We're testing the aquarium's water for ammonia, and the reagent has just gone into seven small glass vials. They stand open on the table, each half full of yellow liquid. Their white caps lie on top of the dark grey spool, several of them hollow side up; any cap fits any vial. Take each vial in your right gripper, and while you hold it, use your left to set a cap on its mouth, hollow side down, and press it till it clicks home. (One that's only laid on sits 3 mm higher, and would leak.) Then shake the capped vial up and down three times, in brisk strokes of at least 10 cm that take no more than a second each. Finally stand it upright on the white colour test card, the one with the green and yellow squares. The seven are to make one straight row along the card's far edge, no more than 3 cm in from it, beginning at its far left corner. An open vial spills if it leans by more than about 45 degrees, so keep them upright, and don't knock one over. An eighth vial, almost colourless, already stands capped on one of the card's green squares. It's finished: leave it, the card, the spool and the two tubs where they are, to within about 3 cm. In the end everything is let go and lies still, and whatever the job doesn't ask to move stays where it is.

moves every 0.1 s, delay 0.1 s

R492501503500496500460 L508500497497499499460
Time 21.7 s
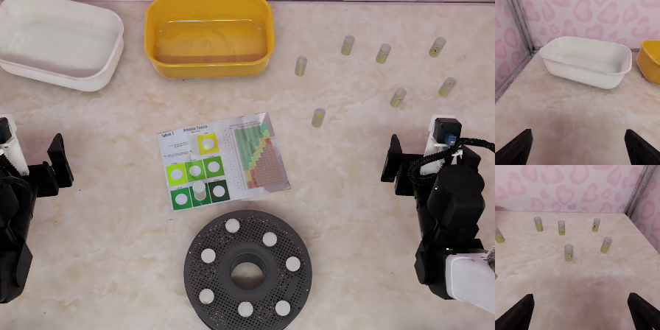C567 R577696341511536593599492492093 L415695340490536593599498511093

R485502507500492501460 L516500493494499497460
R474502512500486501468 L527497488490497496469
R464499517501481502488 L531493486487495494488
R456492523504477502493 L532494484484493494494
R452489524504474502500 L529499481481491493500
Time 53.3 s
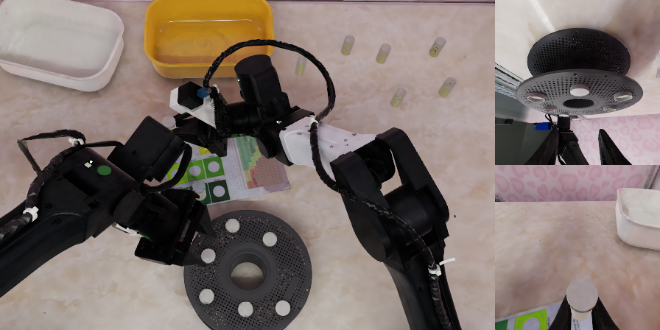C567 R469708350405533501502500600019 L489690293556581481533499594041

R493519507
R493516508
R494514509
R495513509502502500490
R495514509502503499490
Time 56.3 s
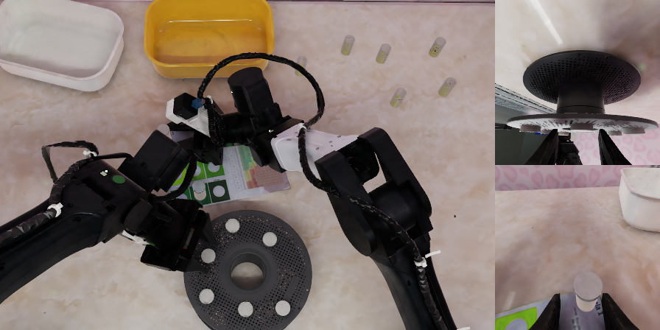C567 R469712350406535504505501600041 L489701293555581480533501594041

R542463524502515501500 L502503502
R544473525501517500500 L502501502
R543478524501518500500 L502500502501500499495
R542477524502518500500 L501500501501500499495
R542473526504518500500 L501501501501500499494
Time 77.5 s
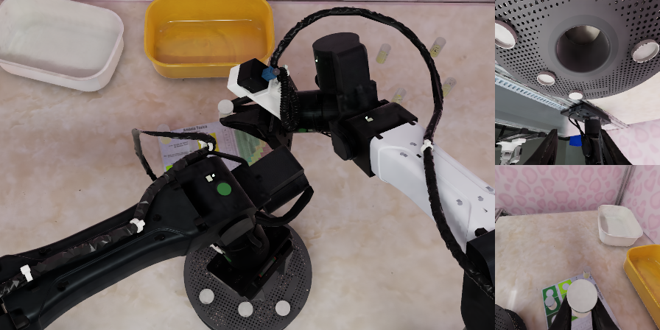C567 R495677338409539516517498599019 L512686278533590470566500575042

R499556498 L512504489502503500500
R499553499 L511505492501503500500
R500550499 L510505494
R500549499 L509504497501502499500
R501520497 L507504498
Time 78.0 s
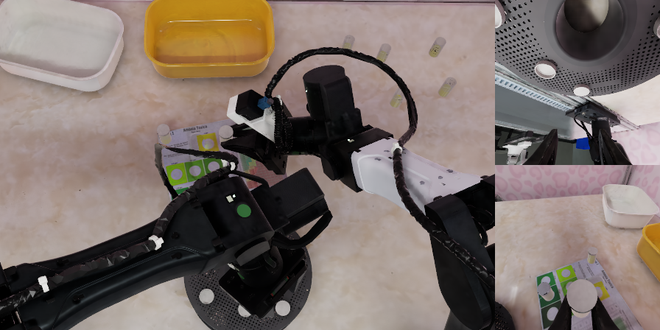C567 R494694339410540515516499599019 L515688274531590470569501572042

R501491496 L506505498
R502468496 L505505499501501499500
R502454496 L504506500
R501446496 L502508500
R502449495 L502508500
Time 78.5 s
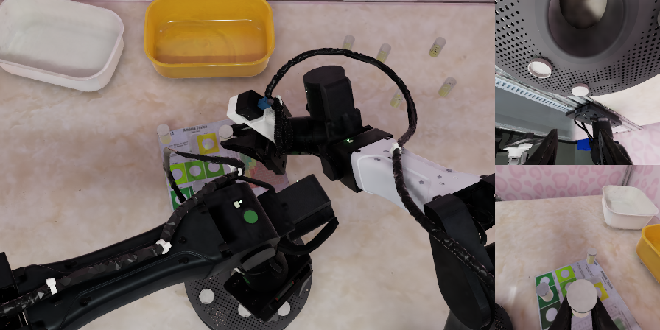C567 R494685340409538517516497599019 L517689274531590470570500572042

R503456492496499498490 L501507500
R503460490495499498490 L500507499
R504462489495499498490 L499507498
R504490489495499498490 L498507498
R503518490496499498490 L498507498
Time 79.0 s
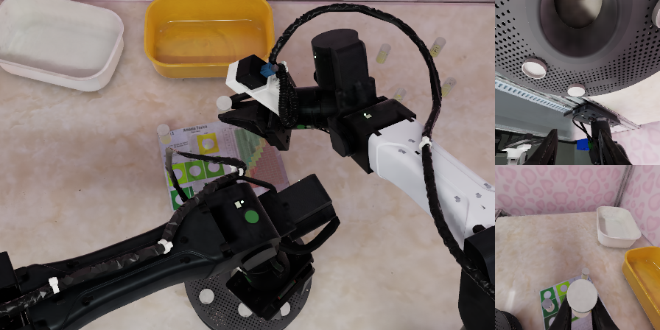C567 R494668340409538517517495598019 L517690274531590471570499572042

R502541491495499498490 L499505498
R502553492495499498490 L500503499
R500557496497499499490
R500556498
R499554499
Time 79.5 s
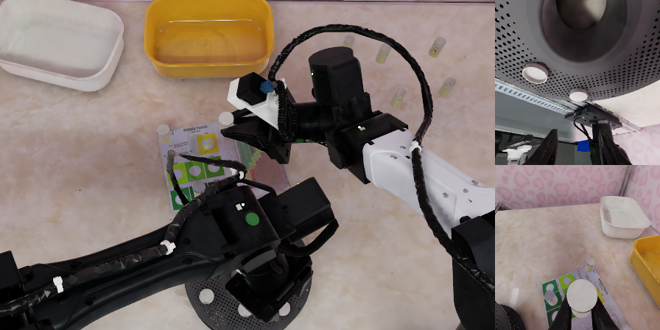C567 R495685338410540515516500599019 L517691274531590471570499572042

R500550499
R500549499
R501521498
R501494497
R493481505501495500490
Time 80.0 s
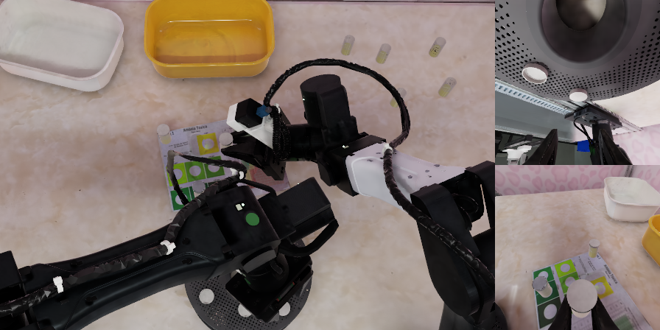C567 R494697339410541515516500599019 L517691274531590471570499572042

R485478512501491500490
R478487518501488501490
R476512514497486499490
R478539507492485496490
R479546505491484495490
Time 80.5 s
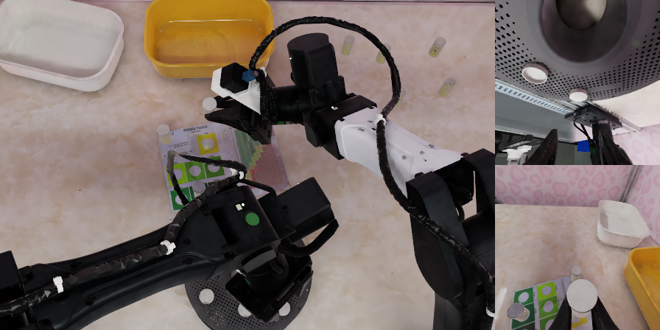C567 R486689351408538509507493600019 L517691274531590471570499572042

R479541503493484497490
R479536503495484498490
R483537496495485499490
R487539491494487498490
R493534485493490498490
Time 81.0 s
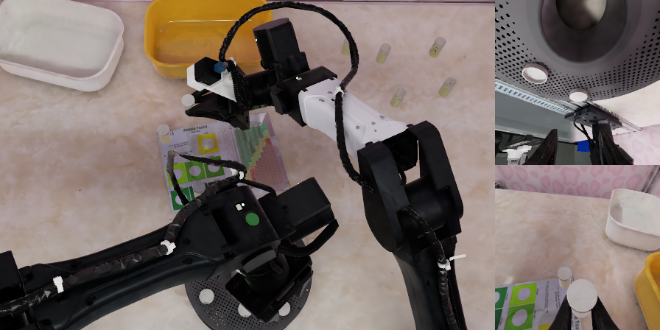C567 R477701358408540496492493599019 L517691274531590471570499572042

R495530484494493499490
R495525485494494500490
R496522487495495500490
R496522489495496500490
R497520490496497500490
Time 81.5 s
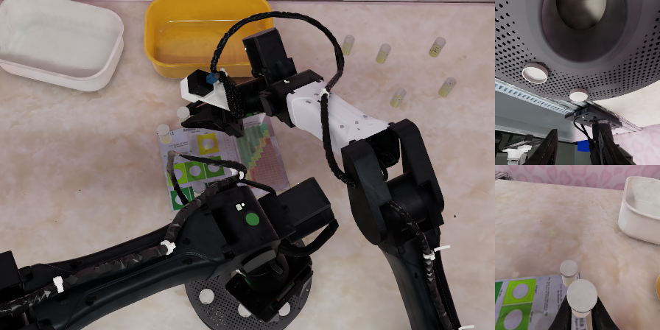C567 R475709356409541491488496599019 L517691274531590470570500572042

R497516491497497501490
R497516491497497501490
R497519491496497500490
R497521490495497500490
R497522490495497500490
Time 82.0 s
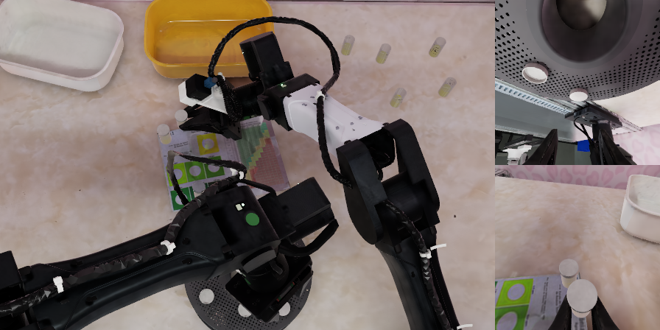C567 R474711355409541491487495599019 L517691274531590470570500572042

R498517491495498500490
R499512492496498500490
R500510492496498500490
R500510491495498500490
R500510491495498500490
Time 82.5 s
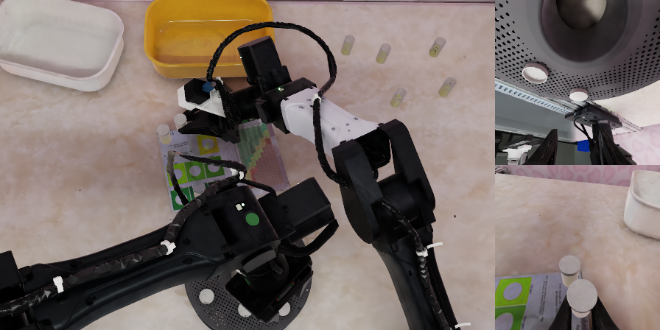C567 R474712355409541490487494599019 L517691274531590470570500572042

R500510491495498500490
R500510491495498500490
R500510492495498500490
R501507494496499500490
R501504496
R501501497
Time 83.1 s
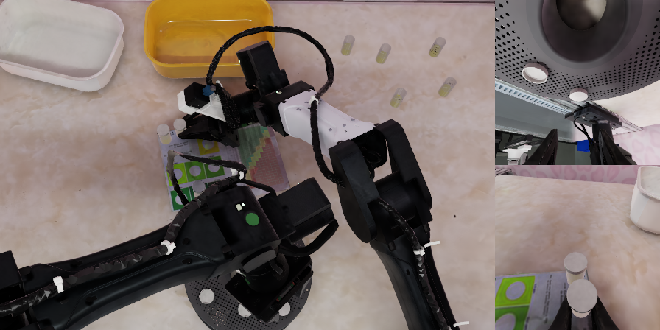C567 R473714354409540488485497599019 L517691274531590470570500572042

R502501498
R501501499
hold
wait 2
R501499500500500500523 L500507500500501499500
R501499500501500500524 L500514500
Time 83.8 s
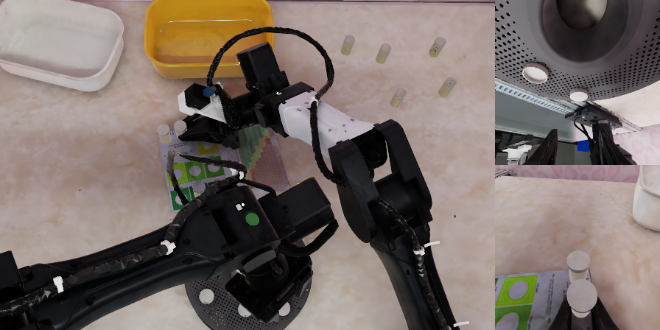C567 R474715353409540487485499599022 L517691273531590470570500572042

R500499500501500500519 L501519501
R500498501 L505519503502501497500
R504489503 L507516505502501496500
R508482504 L507514505502500496500
R514471505501503500500 L507510505502500497500
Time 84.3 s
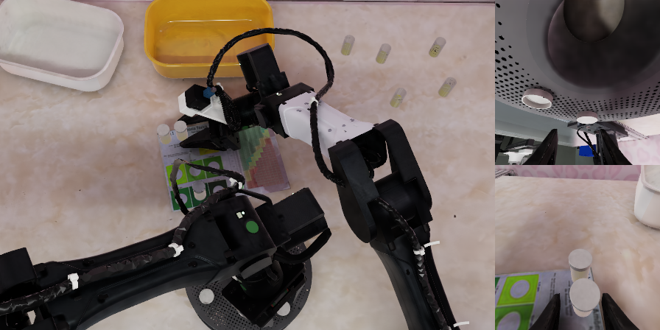C567 R474716352410541486485502599041 L515699272529590469570502571042

R520460507503505501500 L507508504502500497500
R530455510505509502500 L506506504502500497500
R538457515506514503500 L505506504
R542465519506517503500 L504504504
R542473521507519503500 L505502504
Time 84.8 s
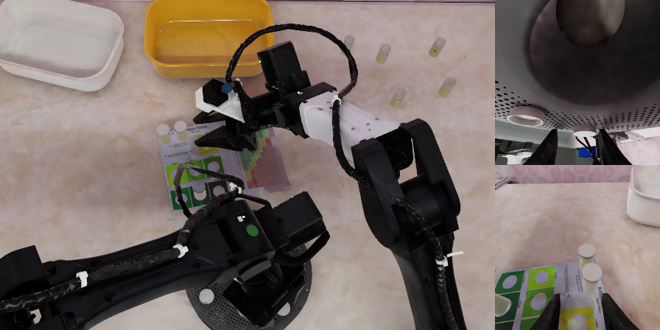C567 R487708351408540495496504600041 L516702273531590470570500571042

R541477523508520502500 L504502503501500499494
R541476524508521502500 L503502503501500499494
R542474526509521502500 L503502503501500499494
R543473527510521502500 L503501503
R544474527510521502500 L503501503501500499495
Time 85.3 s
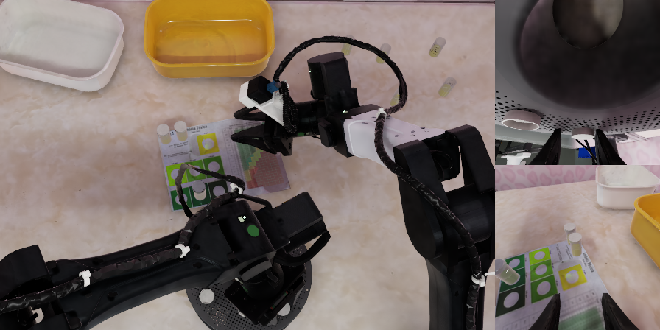C567 R502706353409539513516505599041 L516702273531590470570500571034

R544476526510521501500 L502501502
R544477525510522501500 L501501501501500499468
R545477524510522501500 L501501501501500500469
R546477524510522501500 L500502501501500500479
R547476525510522501500 L499502501500500500479
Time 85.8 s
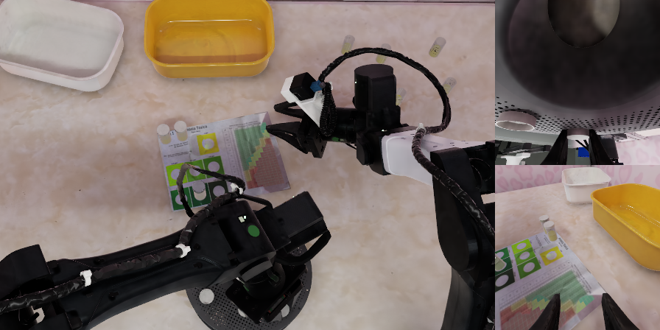C567 R518705356414538534538504592041 L517702273531590470570499571022

R548477525509522500500 L499493501500500500479
R549477524509522500500 L499485500
R549478523509522500500 L496473504500498500490
R550479522509522500500 L494461509501496500490
R550479522509522500500 L487460519501493499490
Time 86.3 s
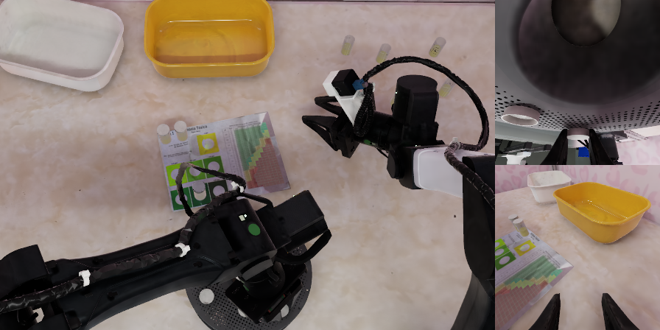C567 R537704360425537554560505580041 L516699275531590470569500572022

R551478522510522500500 L479462527501491498490
R551478522510522500500 L472467531501489498490
R552478522510522499500 L471471532501489498490
R552479521510522499500 L472474530501490498490
R553479520510523499500 L472477529501491498490
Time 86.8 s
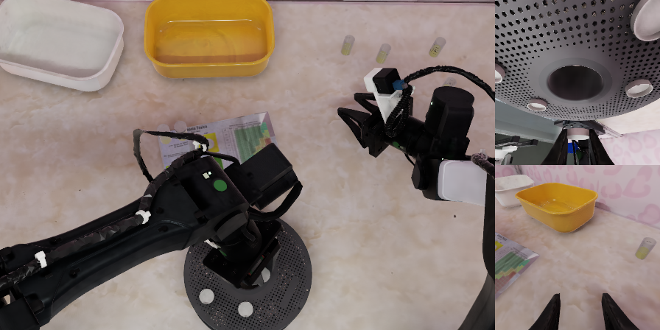C567 R554704363438536570576505565041 L506692289535590475557501582022

R552480520509522499500 L473479528501491498490
R549480519509521498500 L476479526501492497490
R540480517509517498500 L483479518501495497490
R535483515509515498500 L486479514502496497490
R531485514508514498500 L490478511502497496490
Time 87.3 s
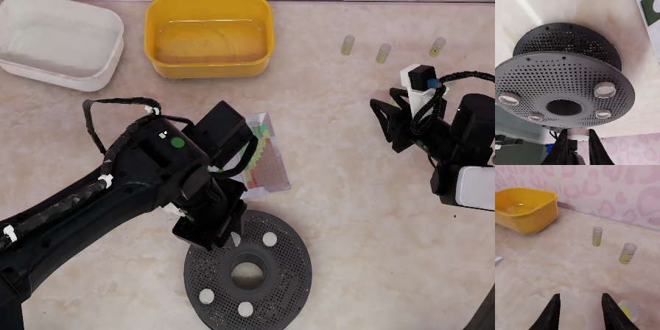C567 R566703367451534580586504551041 L497692299536591479547502588022

R529486513508513498500 L491478510502497496490
R526490512507512498500 L492478510502497496490
R524493511506511498500 L494478509502497496490
R522494510505510498500 L496478507502498496490
R521498509505510498500 L497479506502498496490
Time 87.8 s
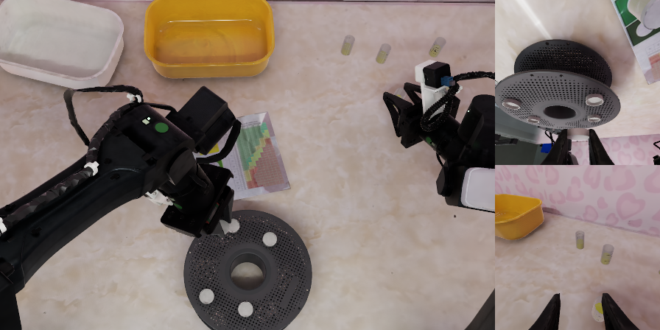C567 R571702368457532584590503544041 L494691303537591480543502590022

R520500509505510498500 L497479505502498496490
R517502509505509498500 L496480505502498496490
R515502509504507498500 L496480506502498496490
R514498508505507498500 L498480504502499496490
R513494508505506497500 L500480502502500496490
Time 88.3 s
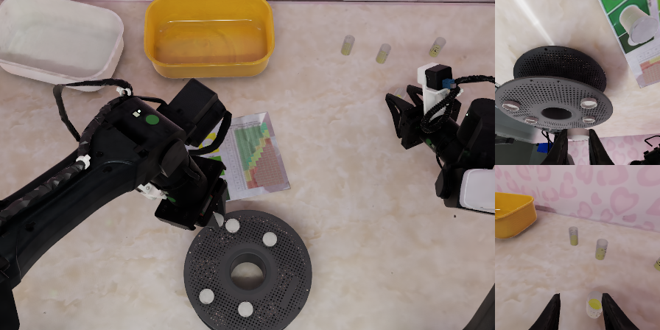C567 R572705369459533585591504542041 L492691305538591481541502591022

R513492508506506497500 L502480500502500496490
R513493508506506497500 L502481499502500496490
R513493508505506497500 L502481499502500497490
R512493508505506497500 L502482499502500497490
R511494506504505498500 L502483499502500497490
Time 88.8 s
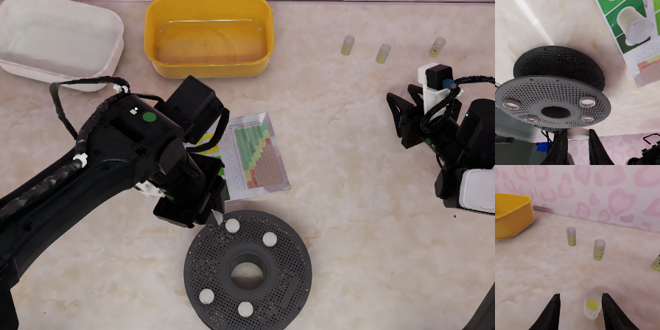C567 R573704369462532587592502540041 L492689305539590482541500591022

R508495505504503499500 L501488499
R505496503502502499500 L500495499
R502498502
R500498501 L500502500
R499498501 L500502501
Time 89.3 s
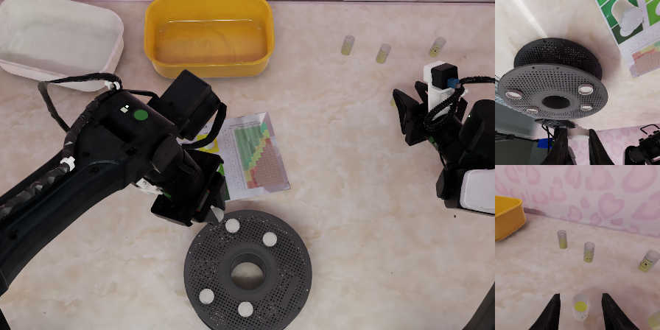C567 R576704370465530589593500536041 L492685305541590483541498591022

R499498501 L500502501
R499498501 L500502501
R499498501 L500502500
R499498501 L500502500
R499498501 L500502501
R499498501 L500502501
L500502500
L500502500
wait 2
R499507500
R498513501
R497521503
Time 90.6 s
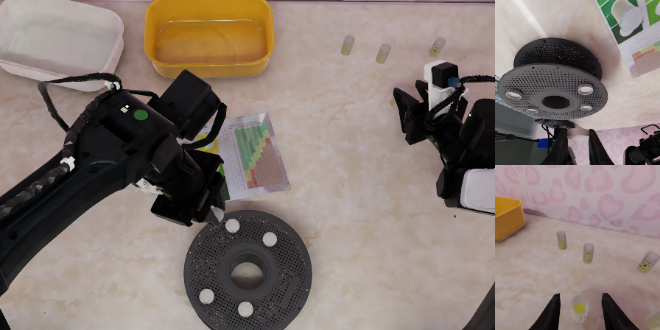C567 R576704371465530589593500536041 L492685305541590483541498591022

R497526504
R497522504
R497515504 L499502500
R497508505 L499502500
R496507505
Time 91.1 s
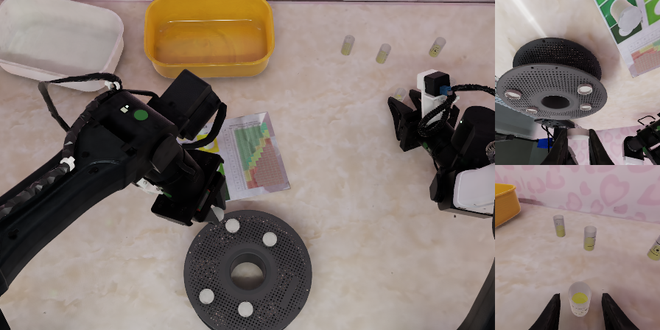C567 R576713372465532588593501536041 L492685305541590483541498591022

R496508504 L499502500
R495509503 L499502499
R496506502
R496504501
R496503501501500500494
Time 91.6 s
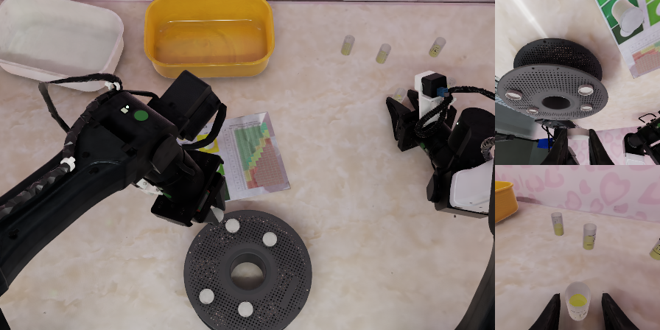C567 R576714372465531589593500536041 L492686305541590483541498591022

R496503501501500500494
R496504501501500500494
R496505500
R497505500500500500495
R498502500
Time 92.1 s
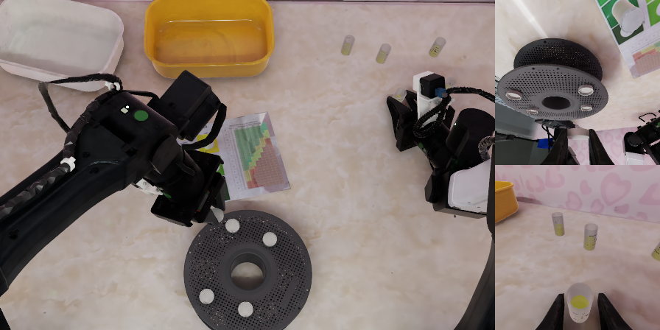C567 R575716373465530589593500537032 L492686305541590483541498591022

R500500500500500500468
R500500500500500500469
R500501500500500500481
R500501500500500500481
R500493499500500500481
R500484499
R492475496500496500490
R484466492500492500490
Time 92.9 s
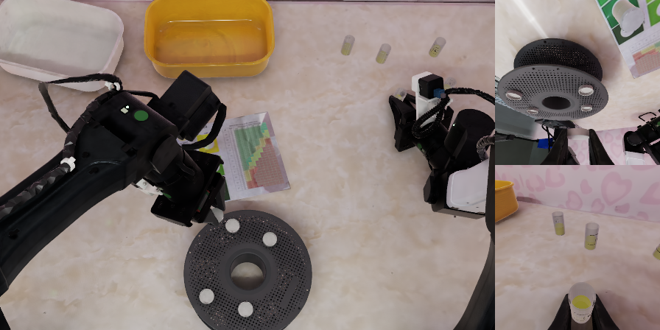C567 R575713373465530589593500537019 L492686305541590483541498591022

R472464487500487500490
R462472480499484500490
R456485475498482500490
R454492473497481499490
R455492473498481499490
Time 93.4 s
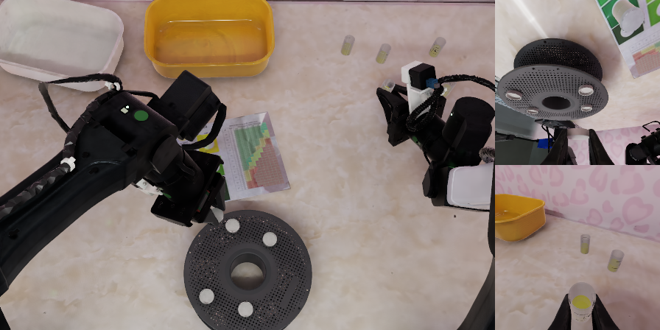C567 R562705369451529582586500551019 L492686305541590483541498591022

R457488474499481499490
R457486473500481499490
R457487473500481499490
R457489472500481499490
R457490472499481499490
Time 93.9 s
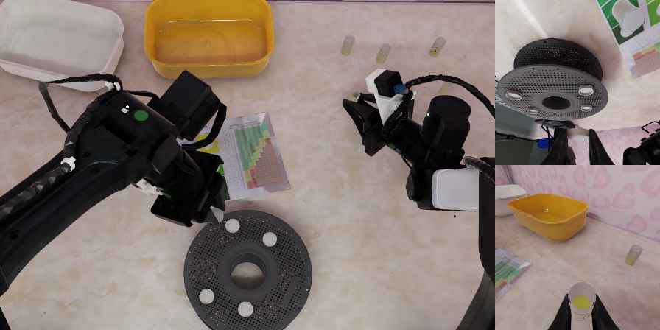C567 R546701362435529570574500568019 L492686305541590483541498591022

R457491471499481499490
R458490471499481499490
R458489472500481499490 L500499509500498500490
R459488473500481499490 L500498517500496500490
R459486474501481499490 L501496531500493499490
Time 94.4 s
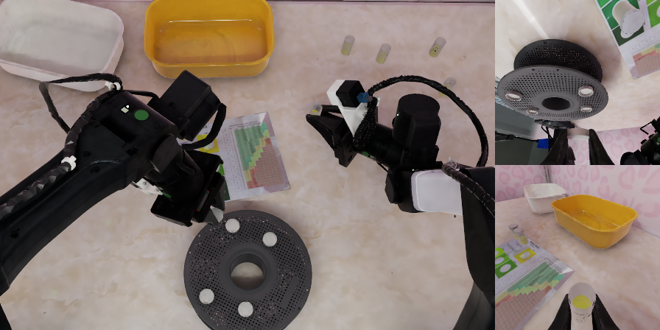C567 R527701353421531553556501583019 L492687308541590483539500592022

R459484476502482500490 L502490539501490499490
R460482476502482500490 L502488543501489499490
R460482476502482500490 L501488541500488499490
R462481477501482500490 L500489539499488499490
R465482478501483500490 L500490534499489500490
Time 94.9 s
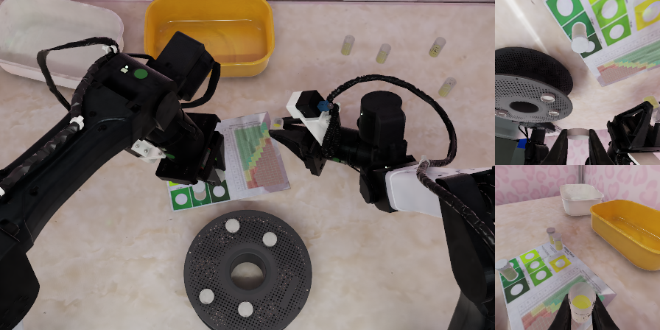C567 R512698347412531537539500592019 L492685324544589490528497596022

R475484481501486500490 L500491524499491500490
R480487482501488500490 L500491519498493500490
R483488484500489500490 L500492516498493500490
R485487486500490500490 L500492516499494500490
R486488487500491501490 L499493513499494500490
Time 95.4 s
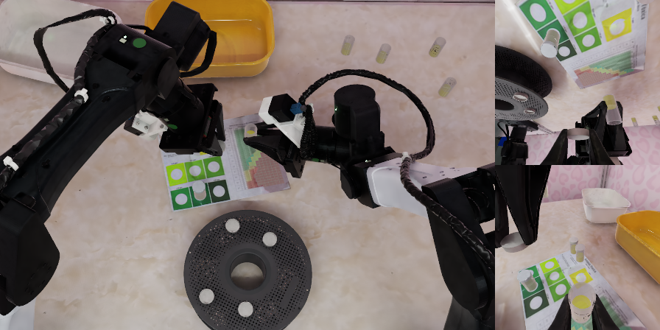C567 R502695343408531526527499596019 L492685334545589493519498598022

R489490487500492500490 L500493510499495500490
R491492488500493500490 L500492509500496500490
R492491489500493500490 L500493508500496500490
R492491489500493500490 L500493509500496500490
R492492489500493500490 L500493509500496500490
